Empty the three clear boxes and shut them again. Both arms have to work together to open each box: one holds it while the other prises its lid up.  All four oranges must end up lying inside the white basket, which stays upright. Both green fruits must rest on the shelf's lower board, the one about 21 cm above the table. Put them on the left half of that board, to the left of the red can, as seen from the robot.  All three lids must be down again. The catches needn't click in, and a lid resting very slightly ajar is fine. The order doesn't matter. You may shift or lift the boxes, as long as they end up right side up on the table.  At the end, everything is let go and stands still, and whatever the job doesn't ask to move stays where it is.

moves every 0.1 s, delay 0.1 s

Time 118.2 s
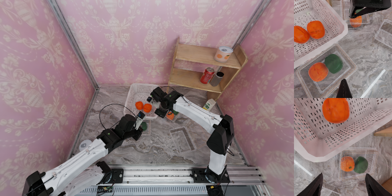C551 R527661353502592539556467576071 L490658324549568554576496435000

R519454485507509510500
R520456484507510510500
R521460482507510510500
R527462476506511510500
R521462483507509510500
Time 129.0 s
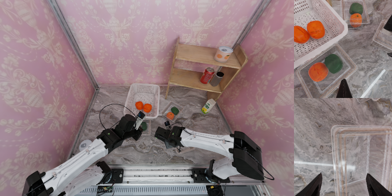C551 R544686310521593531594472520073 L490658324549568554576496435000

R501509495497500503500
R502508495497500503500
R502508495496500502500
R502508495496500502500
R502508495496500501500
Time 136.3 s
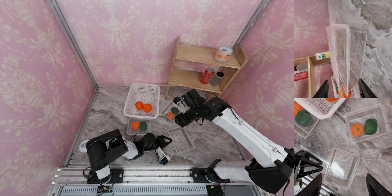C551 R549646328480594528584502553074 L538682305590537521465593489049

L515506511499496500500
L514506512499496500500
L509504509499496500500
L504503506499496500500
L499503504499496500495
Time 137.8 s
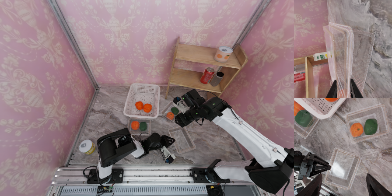C551 R549646328480594528584502554074 L544684308590537525466593487021

L500501500500500500495
L500501500500500500495
L511501498500501500495
L523501496500501500505
L535501495
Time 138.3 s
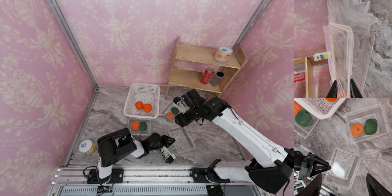C551 R549646328480594528584502554074 L546684308590536525466593487021

L538501493
L526501496
L521502498
L519502499
L522502498
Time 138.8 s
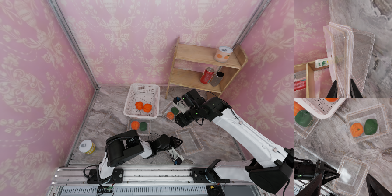C551 R549646328480594528584502554074 L557684306590536524466593488021

L519501497
L515502498
L512502499499500501500
L511502499
L511501498
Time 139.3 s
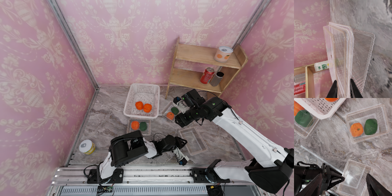C551 R549646328480594528584502554074 L564684305590536524466593488021

L511502497
L511502497
L510502497
L506502498
L504502498
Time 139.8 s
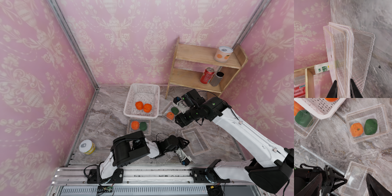C551 R549646328480594528584502554074 L567684305590536524466593488021

L502502498
L502502498
L502502498
L502502498
L502502499
L501502499
L500502499
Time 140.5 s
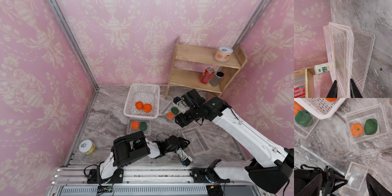C551 R549646328480594528584502554074 L568684304590536524466593487021

L500502499
L500502499
L500502499
L500502499
L499502500
L499502500
L499502499
hold
L499502500500501501530
L499502500500501501530
L500500500500501500519
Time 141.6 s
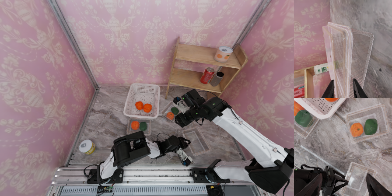C551 R549646328480594528584502554074 L568685304589538523464592487050

L501496500
L501494500
L501495501
L501495501
L501495500
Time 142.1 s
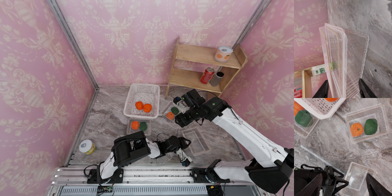C551 R549646328480594528584502554074 L568686304589539522463592487050

L489490497
L475486493
L463480492496497500500
L461467493492494499500
L476465498493494497500
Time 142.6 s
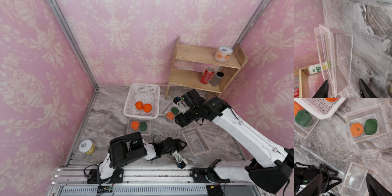C551 R549646328480594528584502554074 L558684300589541522462591484050

L472472502488490499500
L465483504483487502500
L467495505485488505500
L467488508484486503500
L466487510481484503500
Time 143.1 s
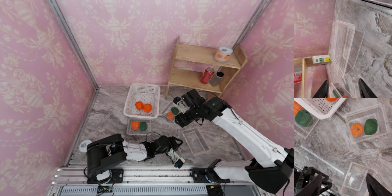C551 R549646328480594528584502554074 L551674300588541523467589469050

L459486512478482503500
L457482513477480502500
L458485513476480502500
L458490512475479503500
L459492513475479503500
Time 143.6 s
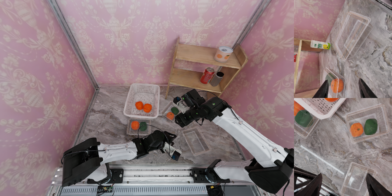C551 R549646328480594528584502554074 L538663305583546530478577441050

L461490513476479502500
L463485514477479500500
L465480514478478499500
L466479513478478498500
L466479512479478497500
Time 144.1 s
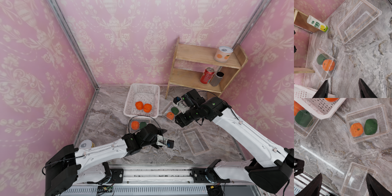C551 R549646328480594528584502554074 L526657311576554536497558419050

L465482511479478497500
L465483510479478497500
R499498500503498497500 L465484509480478496500
R498497499506495495500 L465484508481478496500
R497495499511491491500 L465486506481477495500
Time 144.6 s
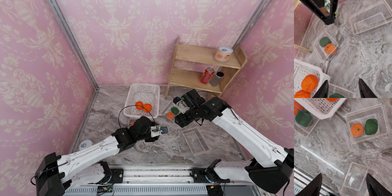C551 R548646327480594529583501555074 L515651317568560542523537410050

R498494500515488489500 L466486506482477495500
R498492500517487487495 L466486506483476495500
R499491501519487486495 L465486506484476495500
R497493502519487485494 L464487506485475495500
R496495501520487485494 L463487507485474495500
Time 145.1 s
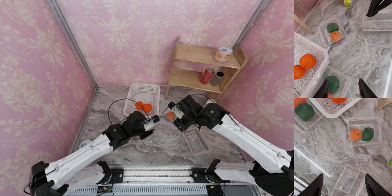C551 R545645325487590541570479568068 L504646321561564546549516414050

R493497499520488485494 L463488506486474496500
R490499498520488485494 L464488506487474496500
R485503494521489485494 L467490504489477497500
R481508492521489485494 L470491503491480497500
R478512489520490486494 L478493501495486499500
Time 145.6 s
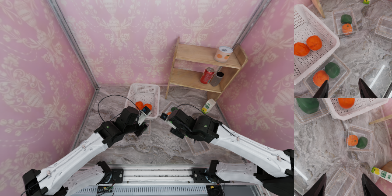C551 R538649319493582556547453574057 L494644324552569550571499429050

R476513490520492488494 L484494500498491500500
R482509496517496491500 L489493499500494501500
R480513496516497491500 L490492500501496501500
R478514495517498492500 L491491500502497501500
R476516493516497493500 L492492500502497501500
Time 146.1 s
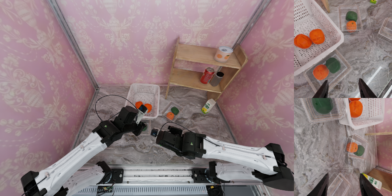C551 R529656312495572569528434570051 L492644324549571550575496433050

R474518494516498493500 L493493500502497501500
R472517497516499494500 L495495501
R469518497517499494500 L497498501
R466519498516499494500
R464517501516500496500
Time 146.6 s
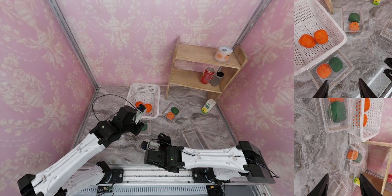C551 R518667307498562579511422562051 L490642324547570553576498435050

R462514504516501498500
R473505505513502500500
R475506508513502500500
R476507511513503499500
R474511511514503498500
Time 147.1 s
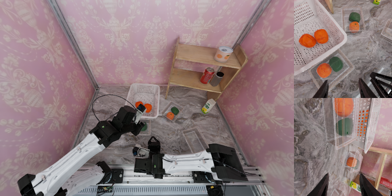C551 R506674308500552586507415552051 L490642324547571553576498436050

R477512510512502498500
R485506508510502499500
R488502509509502500500
R490501510509502499500
R492503510509502498500
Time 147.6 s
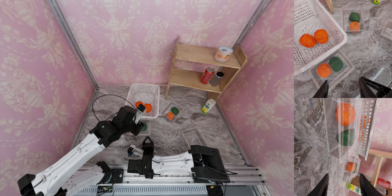C551 R500680310502545589506411545051 L490642324547571553576498436050

R494504510508502497500
R495503510507502497500
R494502510507502497500
R494502510507502497500
R496502510507502497500
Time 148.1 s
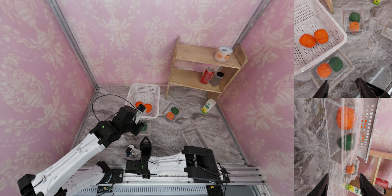C551 R497682311502542591504409542051 L490642324547571553576498436050

R499500509506502497500
R500498509505502497500
R500497508505502498500
R501498508505502498500
R502499508504502497500
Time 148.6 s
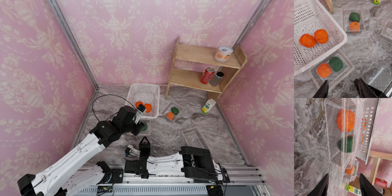C551 R496683311503540592504408540051 L490642324547571553576498436050

R502499508504502497500
R502499507503502498500
R502498504502501498500
R502498501
R501499500
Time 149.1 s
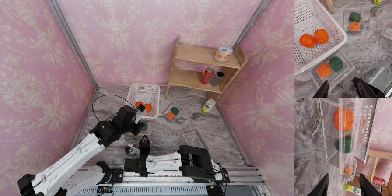C551 R497683313505537593503407537051 L490642324547571553576498436050

hold
hold
hold
R499504510500501500500
R497507520500503500500
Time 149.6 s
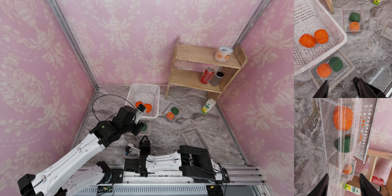C551 R497683313505537593502407537051 L490642324547570553576498436050

R498509524
R498509521
R497507516
R497508513
R499508508
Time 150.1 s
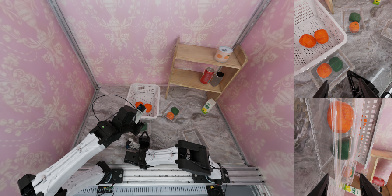C551 R497684321509536593503407536051 L490642324547570553576498436050

R499507504
R499506500499498501495
R499506499499498501495
R500506499499499501490
R500504499499499502490
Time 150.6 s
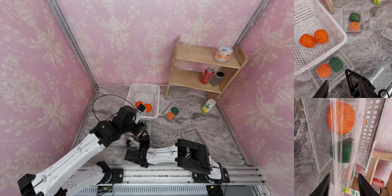C551 R497685323508535593502406535045 L490642324547570553576498436050

R500503499499499502490
R500503499499499501490
R499501499499500501490
R498499499499500501490
R499499499499500501490
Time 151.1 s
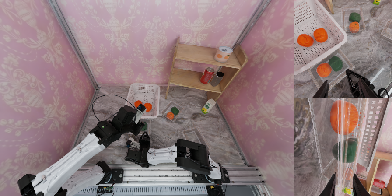C551 R497687323508535593502406535028 L490642324547570553576498436050

R499499499499500501490
R499501499498500501490
R499501499498500501490
R499501499498500501495
R499501499498500501495
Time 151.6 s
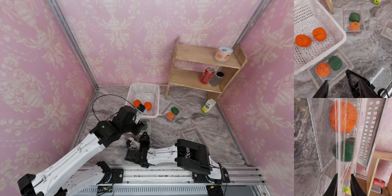C551 R497686323508535593503406535021 L490642324547570553576498436050

R502501484499496501495
R505501470499493500505
R507501472499494500500
R506501474499492500500
R507501480500491499500
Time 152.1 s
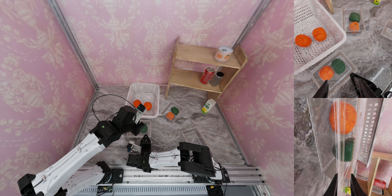C551 R498686317503536593503407536021 L490642324547570553576498436050

R510501485500489499500
R507501487500487499500
R504500490500486498500
R500500492500486499500
R499500493500485499500
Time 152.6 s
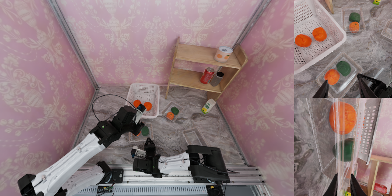C551 R503686313491537593499407537021 L490642324547570553576498436050

R499500494501484499500
R500500494501483498500
R500499495501482498500
R500499496501480498500
R499499496501479498500
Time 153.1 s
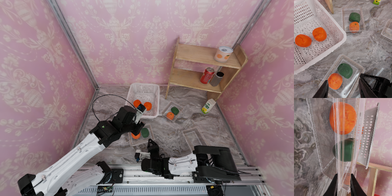C551 R504686311474536589492407536021 L490642324547570553576498436050

R499500498501478498500
R499500499501478498500
R500500501501477498500
R500500502501477498500
R498500502501476498500
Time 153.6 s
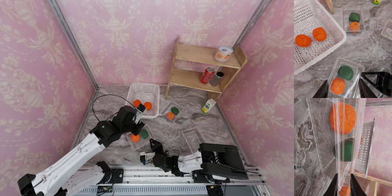C551 R506686312457537582485407534021 L490642324547570553576498436050

R497500501501475499500
R496500500501474499500
R495500498501474499500
R494500497501473498500
R494501496502473499500
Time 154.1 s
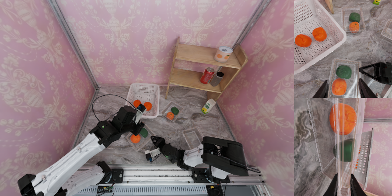C551 R507686316439537570478407530021 L490642324547570553576498436050

R494501496502473499500
R495501495502473499500
R494502495502473499500
R493502495502473499500
R492502495502474499500
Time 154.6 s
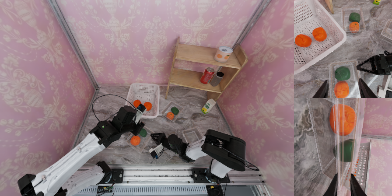C551 R507686319423538552471407524021 L490642324547570553576498436050

R491502495501474499500
R492502496501474500500
R493503497502475500500
R493503496502476500500
R493503495502478500500
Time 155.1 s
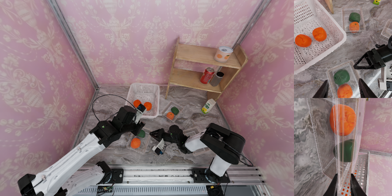C551 R504686321411538527466407516021 L490642324547570553576498436050

R495503493502483500500
R498503493502489500500
R499503494502493500500
R500502496502496499500
R500502499
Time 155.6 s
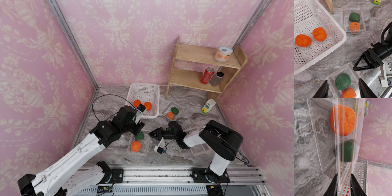C551 R503686319408537515464407511021 L490642324547570553576498436050

R501503500
R501502500
R501502500
R501502501
R501502501
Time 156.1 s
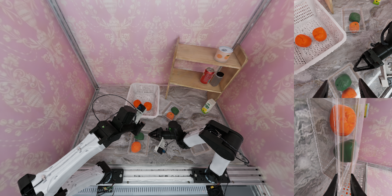C551 R503686319408537514464407509021 L490642324547570553576498436050

R501502501
R500502501
hold
hold
R500502500499501500530 L493506498500505502500
R501502500499501500530 L486512497499509505500
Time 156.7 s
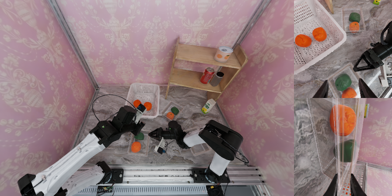C551 R503686319408538514463407509031 L490642324547570553576498436050

R500500501500501500518 L477521493498516509510
R500496501 L473528487497522511510
R512491500 L471533481496526513506
R525486498 L472535477496529512500
R530483496498503502500 L474535474495531511500
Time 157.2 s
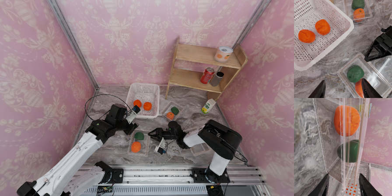C551 R505688319409539514462408511050 L479649326545576547568505427059

R526480493497504503500 L474535473495532510500
R516486488493505503500 L476535473494532509500
R512491487489507503500 L478537473493533508500
R508494488486510503527 L480541471492533507500
R506495490485513503527 L481542470491533505500
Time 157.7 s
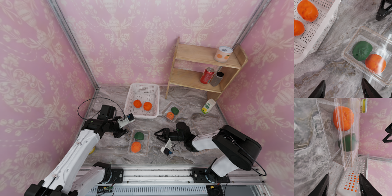C551 R515684317410539520465409523062 L465662323544585529540510409059

R503495490485514503515 L487541470491532503500
R501495490485514504500 L491540471491532501500
R500495491485515504500 L500542471492531499500
R500495492485515505500 L506543471491530497500
R498494492486515505500 L514540474492526496500
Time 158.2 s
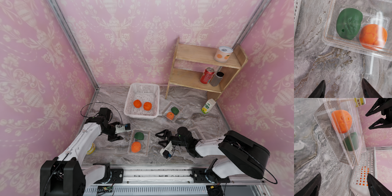C551 R516685311413543525472416546077 L459679317544590506507503400059

R498494493487516506500 L518536479494522495500
R497493494487516506500 L515522484496515495500
R498493494487516507500 L513510487497510495500
R497492496488516507500 L509502489498505495500
R497493495488516507500 L508500488496503495500
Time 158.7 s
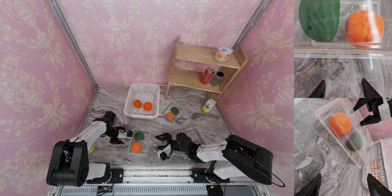C551 R515686306417546531483425564077 L462688315544590497491501400059

R496493496489516508500 L508501486495503495500
R496494496489516508500 L508501484494502496500
R496495497489515508500 L506501485494502496500
R494495498490515508500 L504501487495501498500
R493496499490515507500 L502500492496500499500
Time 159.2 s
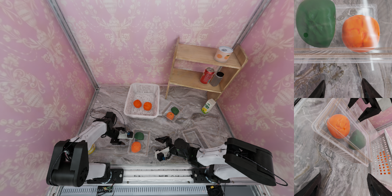C551 R513687303420547536497436577077 L463688313547588494488500401059

R492498499491514507500 L501500494
R493495502494511506500 L500500497
R492493504496510506500
R489491504497509507500
R489492503497507506500
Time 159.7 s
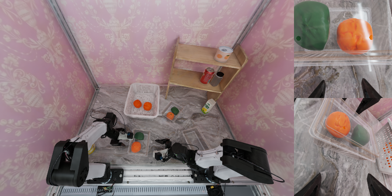C551 R512690301424550541508444582077 L464688311548588492488497401059

R489493503497507506500
R488492503497507507500
R489492502498505506500
R491491502500504506500
R493488503501503506500
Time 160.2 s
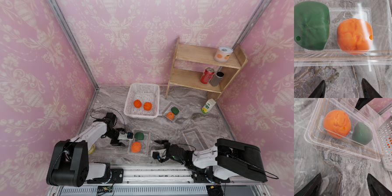C551 R511692301426552543513448585077 L464688311548588492488497401059

R492487503502502505500
R492487502502501505500
R492487502503501505500
R494489501502500504500
R496492501502500504500
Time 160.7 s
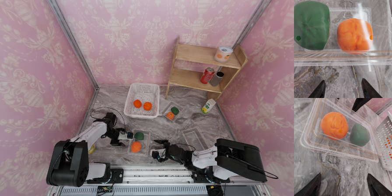C551 R510690302426550544515448584077 L464688311548588492488497401059

R497494501
R498496501
hold
hold
R501502499
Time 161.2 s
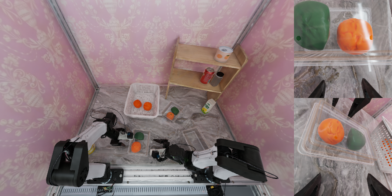C551 R508688302424546545518447583077 L464688311548588492488497401059

R501502499
R501502499
R501502499
R501502499
R501502499
R501502499
R501502500
R497505500 L509509501
R493508501 L516517501
R492508501 L518519502
R487504503 L515517505
R484501504 L513513508503498499500
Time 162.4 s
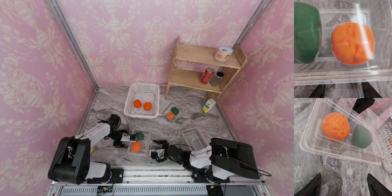C551 R508692302425550544515448584077 L468693310547588489487495401059

R484499504501501503500 L511511508503498499500
R486498504 L509510507502498499500
R489498503 L507508507
R490499503 L507508507
R491501504500500500500 L505506504
